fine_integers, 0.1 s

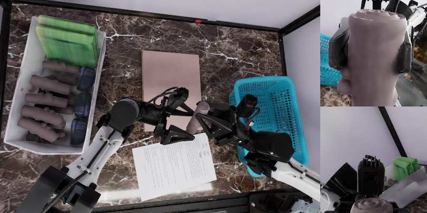R 340 -2 265, 45 88 14, 81 -34 -47, 35. L 308 9 214, -27 -96 10, -81 28 52, 79. Camera 289 202 702, 13 -22 -97, -2 -98 22
33975,-236,26453,-14893,-4648,-12509,3529,30790,949,21413,11958,-9010,6063,7917

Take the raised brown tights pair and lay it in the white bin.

33976,-236,26453,-14882,-4655,-12508,0,30857,-32,22200,11609,-9182,5910,7970
